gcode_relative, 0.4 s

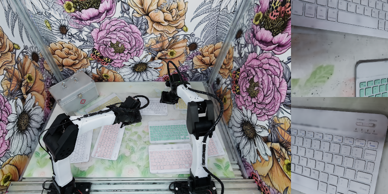R 488 -190 83, 30 34 -89, 8 -94 -33, 39. L 355 -19 89, 42 -34 -84, 2 -93 38, 41. Camera -147 -66 877, 65 0 -76, -1 -100 0

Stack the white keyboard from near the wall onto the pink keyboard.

T1 G91 G1 X6.4 Y-10.8 Z-1.9 A0.1 B-0.2 C-1.5 S39.7
T2 G91 G1 X56.0 Y19.2 Z-3.7 A-0.9 B-3.9 C1.0 S40.4
